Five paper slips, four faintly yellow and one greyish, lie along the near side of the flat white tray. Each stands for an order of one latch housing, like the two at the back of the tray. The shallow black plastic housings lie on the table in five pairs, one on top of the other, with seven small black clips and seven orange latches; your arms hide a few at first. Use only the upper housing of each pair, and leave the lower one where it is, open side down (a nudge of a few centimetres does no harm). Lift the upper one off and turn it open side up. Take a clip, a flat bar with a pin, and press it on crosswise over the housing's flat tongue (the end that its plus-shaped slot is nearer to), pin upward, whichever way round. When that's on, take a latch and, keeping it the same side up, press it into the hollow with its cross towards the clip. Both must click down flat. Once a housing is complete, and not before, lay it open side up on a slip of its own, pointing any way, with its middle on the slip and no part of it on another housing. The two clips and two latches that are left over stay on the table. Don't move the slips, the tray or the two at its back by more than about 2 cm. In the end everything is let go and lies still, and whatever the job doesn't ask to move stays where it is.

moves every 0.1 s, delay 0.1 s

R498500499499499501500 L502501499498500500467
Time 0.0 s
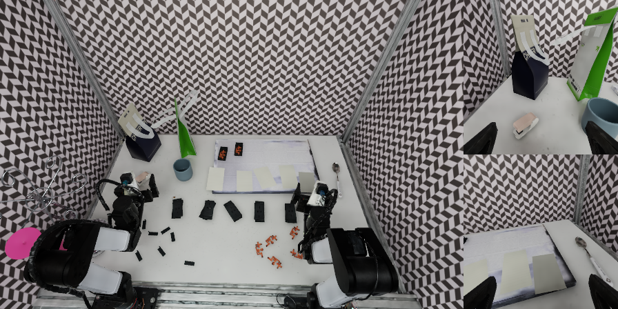C550 R574689365524510597597505475094 L411685378488507599599497512094

R496500498497498503500 L504501498495500499467
R490499496494494506500 L509502495489500498482
R486498494491491510500 L515500494484500497500
R480500493487488513500 L519502493479499496500
R477506492483486515500 L519510492473498496500
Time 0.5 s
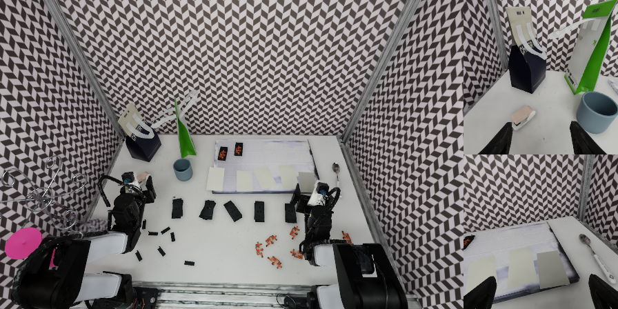C550 R571687363519515597598509480094 L414684376489516598599497512061

R476512491479485517500 L518521488467497496500
R475517489476484517500 L516527484464497496500
R473518487475483518471 L515527481464497496500
R472516486476483518471 L515523479465497497500
R471513484477483518484 L516520478466497497500
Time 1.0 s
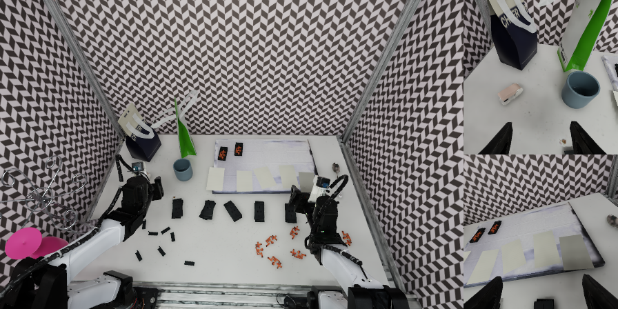C550 R563686361497534594597525494073 L423685374491547588599495513061

R471510484478483518500 L517519478466497497500
R471506484479483518500 L517520476466497497500
R471503484480483518500 L517519475466497496500
R471502483481483519500 L519516474467498496500
R470503483480483519500 L520515474467498496500
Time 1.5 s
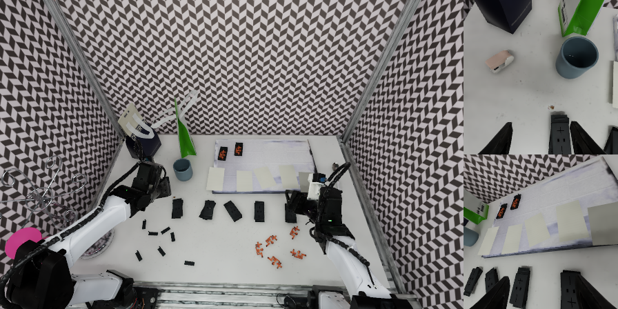C550 R554688357472552581590544503065 L430689370492576564599497517061

R471503482480483519500 L521513473467499495500
R470501483480483519500 L521512473467499495500
R471499483481483519500 L520510472467499495500
R471498482481483519500 L521509471467499495500
R472497481481483519500 L520508471468499496500
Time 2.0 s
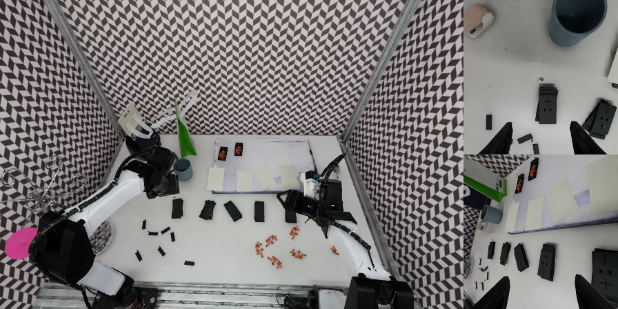C550 R545689353446559560577564506065 L438692366496594533598498519061

R472495481482482518500 L519507471469499496500
R472494481483482518500 L515505473474499497500
R472493481483482519500 L510503476479499498500
R473493480484483519500 L506501480486500499500
R476493481485485517500 L503499484490500500500
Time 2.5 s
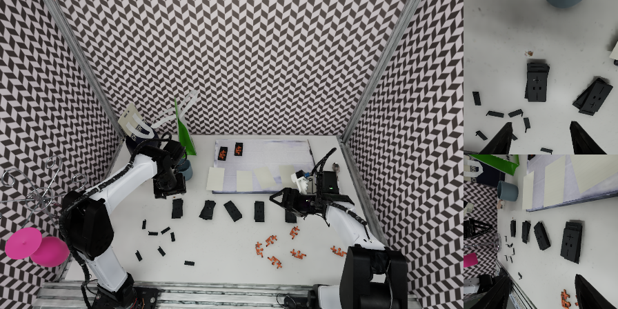C550 R537689349426556536561579503065 L444694361500600506598499520061

R478492482487486515500 L502499487493500500500
R480491484490488514500 L502499491495500501500
R482491486491489512500 L502499492496500501500
R484492487492491512500 L501500494497501501500
R485492489492491511500 L500500496
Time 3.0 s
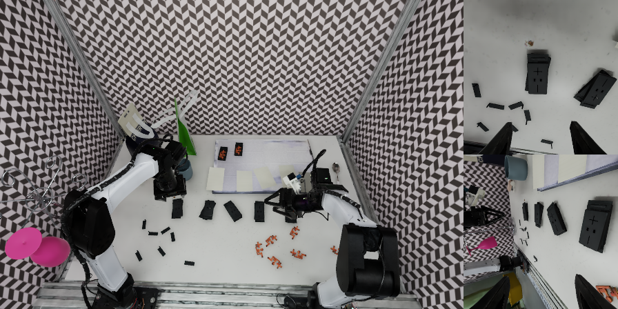C550 R531689346415549518550587498065 L445694359500600501598500520061

R486492490493492510500 L500500498
R487492491493493510500
R490492492495495508500
R492492493497496507500
R494493494498497505500
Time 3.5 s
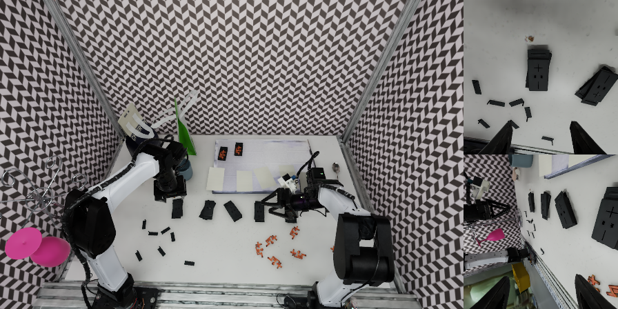C550 R528689344411544510544590496065 L445694358499600499598501520061

R495493496498497505500
R495493496498498505500
R495493497498498505500
R496495496498499504500
R497497498
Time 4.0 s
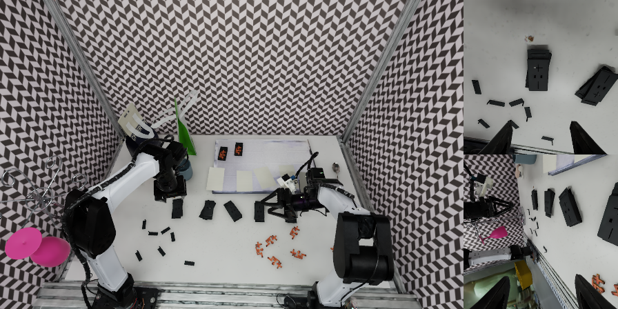C550 R527687344409541508541591496065 L445694358499600499598501520061

R498499499
hold
hold
hold
hold
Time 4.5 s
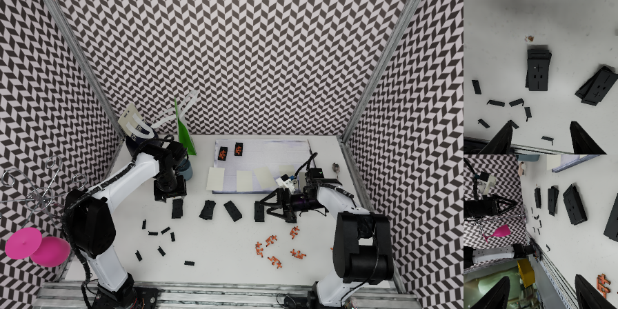C550 R526687343408540507539592495065 L445694358499600499598501520061

L499505500
L499509500
L498522498
L496535495
L495542494499501500500
L496539498
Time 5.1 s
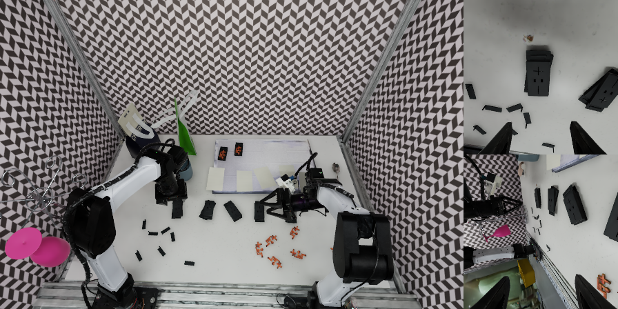C550 R526687343408540507539592495065 L444701357499600499598501520061

L498530502
L498526503
L497523502501501499500
L496522500
L496517499
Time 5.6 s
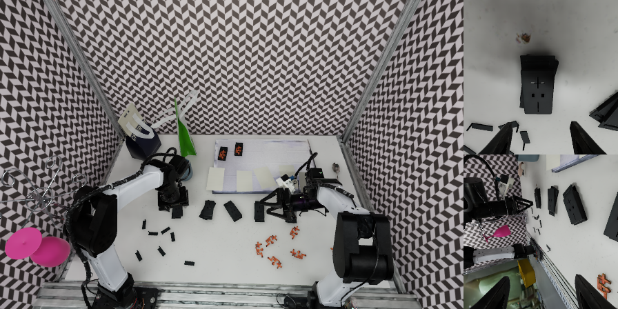C550 R526687343408540507539592494065 L444711356500600500598500519061

L497515499
L496514498
L496515497
L495516496
L495515496
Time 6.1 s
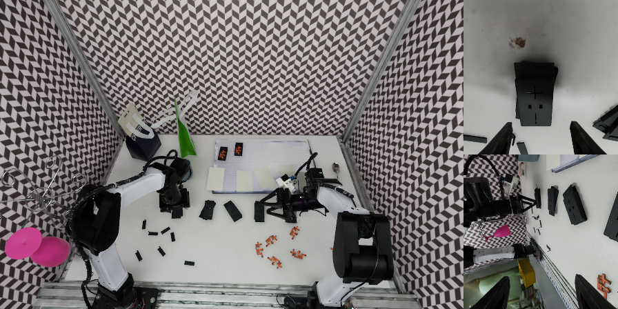C550 R526687343408540507539592494065 L445714357500600501598500518061

L495514496
L495512495
L495510495
L495508495
L495507495
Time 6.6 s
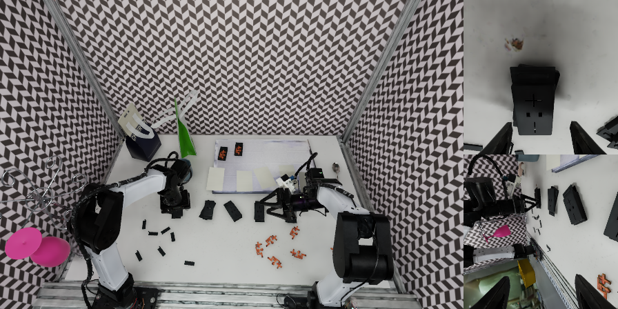C550 R526687343408540507539592494065 L445717357500600501598499518061

L494507495
L494507494497501501500
L495506495
L496503497
L498501499
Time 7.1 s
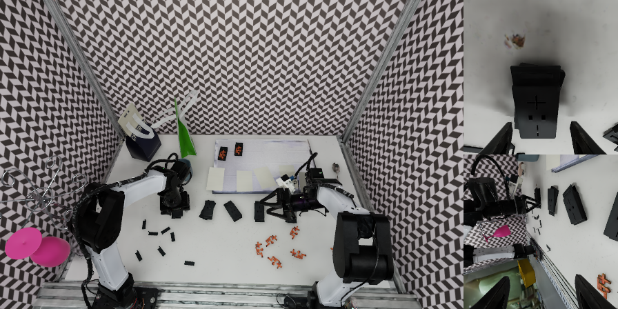C550 R526687343408540507539592494065 L444718356500600500598500517061

hold
hold
hold
L499500499500499501495
L499500499500499500495
L499500499500499500494
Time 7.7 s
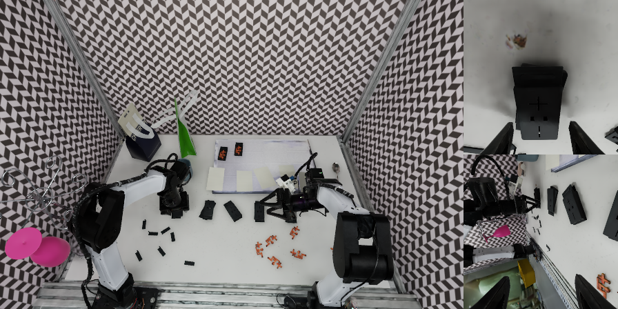C550 R526687343409540507539592494065 L444719356500600499599500517058

L500500499500499500494
L500499500500500500494
L500499500500500500494
L500499501500500500494
L500499500500500500494
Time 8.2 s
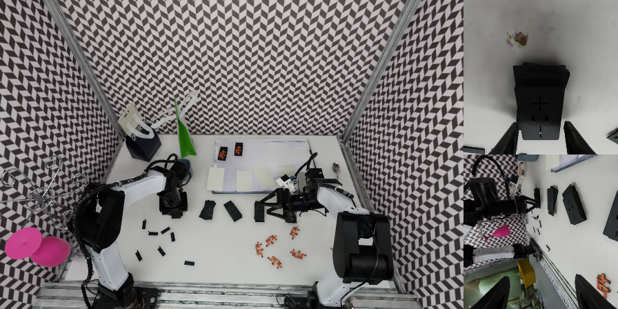C550 R526687343409540507539592494065 L444719356499600499598501517047

L500499501500500500494
L500499501500500500494
L500499501501500500494
L501499501501500500494
L501499501501500500494
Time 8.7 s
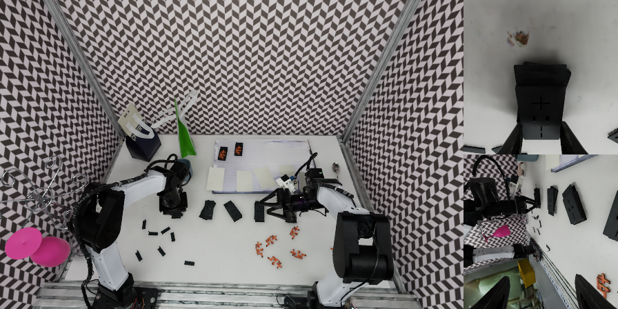C550 R526687343409540507539592494065 L443719356499600499598501517038

L501499501501500500495
L501499501501500500495
L501495501501500500507
L501491501
L501480501
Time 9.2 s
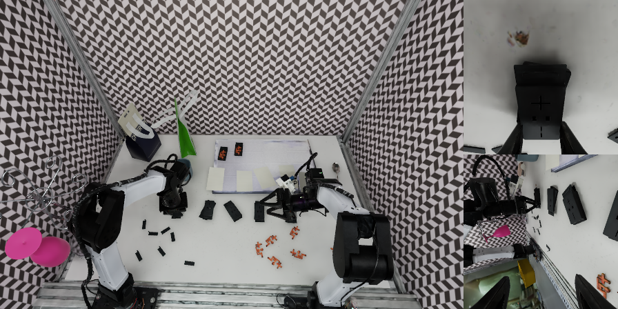C550 R526687343409540507539592494065 L443719356499600499598501517038

L501468501
L503458502502500498500
L504453501502500495500
L509459496502501490500
L514467491501502485500
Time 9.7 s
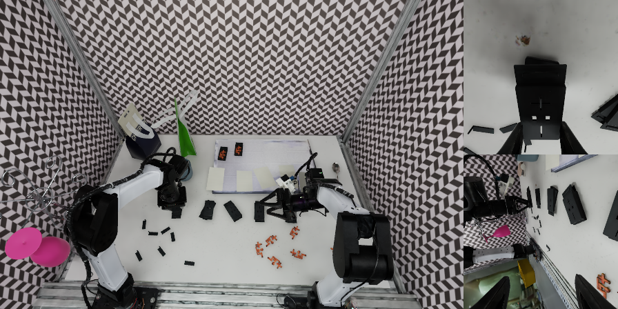C550 R526687343409540507539592494065 L444709357501600500598499517038

L520476488501503480500
L524481489502504475500
L527485488502504473500
L530485491503505471500
L533484494505505469500
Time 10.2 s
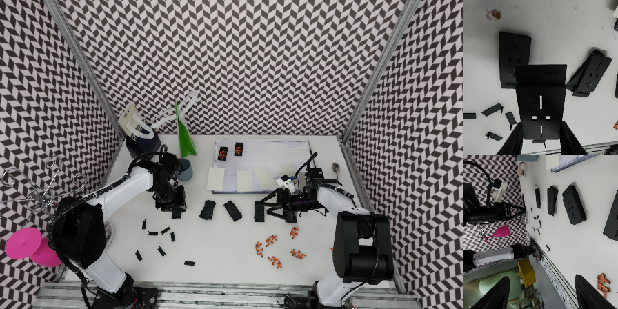C550 R526687343409540507539592494065 L450702351524597498596476517038

L534482495506506468500
L534481495507506468500
L535479497507506468500
L535478497508505467500
L535476497508505467500
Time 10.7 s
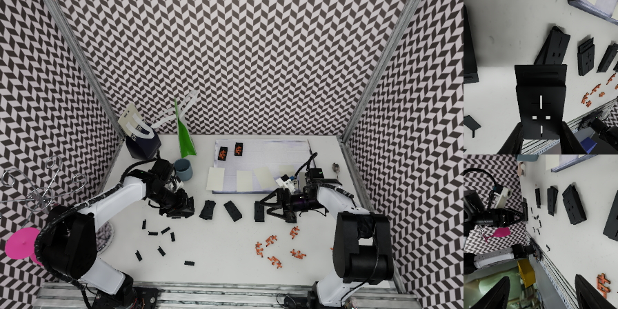C550 R526687343409540507539592494065 L460700347555584496583446514038

R497499500501500501500 L534475497508505466500
R494499500501500502500 L535473498508504466500
R486499501501500506500 L534472499508504466500
R478496502501500510500 L534470498509504466500
R467491505502500515500 L534468499509504465500
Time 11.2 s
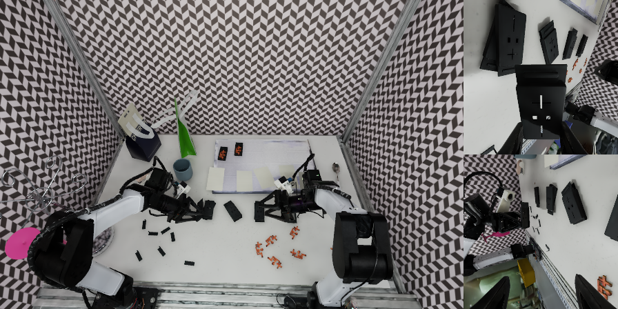C550 R524689342408539506538592493065 L470698343580560496560421513038

R460486508504501519500 L534466498510505465500
R469481511505502517500 L528467499510505472500
R472477515507502518500 L525467500511505474500
R474473518508502517500 L522469501510505477500
R474475515508501517500 L520474498509505478500
